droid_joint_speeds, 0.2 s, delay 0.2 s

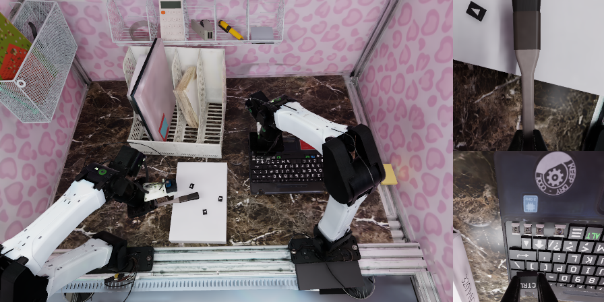R joints 26 101 75 -60 -4 28, 291 -143 88, 1 9 -100, -2 -100 -9, 16. L joints -24 58 39 -60 14 53, 140 195 91, 4 -29 -96, -98 -20 2, 10. Camera -137 -27 875, 50 0 -87, -4 -100 -2

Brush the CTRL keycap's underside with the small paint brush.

[-0.10, 0.09, -0.03, 0.10, 0.09, -0.06, 0.90, 0.00, 0.00, 0.00, 0.00, 0.00, 0.00, 1.00]
